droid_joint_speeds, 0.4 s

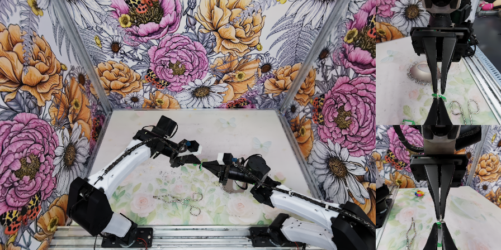R joints 39 65 24 39 -35 -6, 206 -13 241, 28 96 -2, 96 -28 10, 6. L joints -29 85 73 -49 56 63, 216 21 248, -17 -85 -49, -96 26 -10, 1. Camera -138 58 886, 65 0 -76, 0 -100 0

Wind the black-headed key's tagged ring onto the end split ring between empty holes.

[0.05, -0.03, -0.02, -0.01, 0.04, 0.00, 0.93, 0.00, 0.00, 0.00, -0.01, 0.01, 0.00, 1.00]
